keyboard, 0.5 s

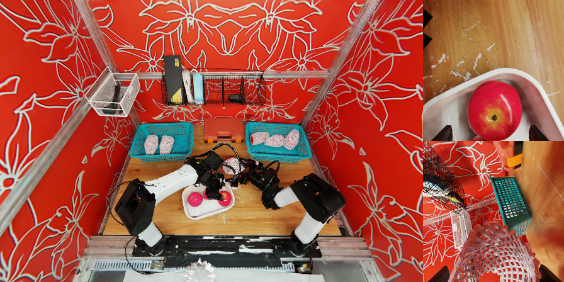R 129 749 468, -68 7 73, -17 95 -25, 77. L 45 772 334, 49 87 -6, -14 1 -99, 69. Camera 875, -1 77 64, 100 1 0

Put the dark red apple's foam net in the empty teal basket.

R> x5 L> d5 r25 w19 k1 q9 l12 x5
